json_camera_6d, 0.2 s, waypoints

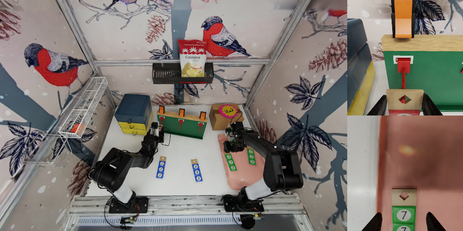R 362 222 912, -1 50 86, 99 -10 6, 58. L -90 77 899, 22 -66 72, 98 16 -15, 42. Camera 899, -1 -64 -77
{"right": {"position": [0.362, 0.222, 0.912], "rotation": [-0.118, -0.858, 0.500, 0.993, -0.099, 0.065], "gripper": 0.058}, "left": {"position": [-0.090, 0.077, 0.899], "rotation": [0.016, -0.734, -0.679, 0.976, 0.160, -0.150], "gripper": 0.042}}

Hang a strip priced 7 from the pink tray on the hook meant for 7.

{"right": {"position": [0.362, 0.222, 0.912], "rotation": [-0.118, -0.859, 0.499, 0.993, -0.099, 0.065], "gripper": 0.058}, "left": {"position": [-0.090, 0.075, 0.907], "rotation": [0.022, -0.738, -0.674, 0.977, 0.158, -0.141], "gripper": 0.036}}
